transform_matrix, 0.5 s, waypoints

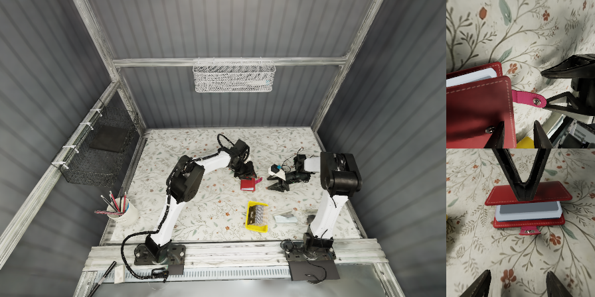R 315 -203 27, 7 82 -57, 98 -15 -9, 53. L 336 -111 59, -9 -64 -76, -12 -75 65, 30. Camera -148 42 876, 64 -1 -77, -2 -100 -1
right matrix: 0.161 0.984 0.074 0.315 0.558 -0.153 0.816 -0.203 0.814 -0.090 -0.573 0.027; gripper: 0.053
left matrix: 0.989 -0.121 -0.088 0.336 -0.149 -0.753 -0.641 -0.111 0.011 0.647 -0.763 0.059; gripper: 0.030

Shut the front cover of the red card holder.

right matrix: 0.088 0.990 0.113 0.326 0.532 -0.142 0.834 -0.200 0.842 -0.013 -0.539 0.046; gripper: 0.052
left matrix: 0.991 -0.096 -0.095 0.335 -0.134 -0.789 -0.600 -0.110 -0.017 0.607 -0.795 0.029
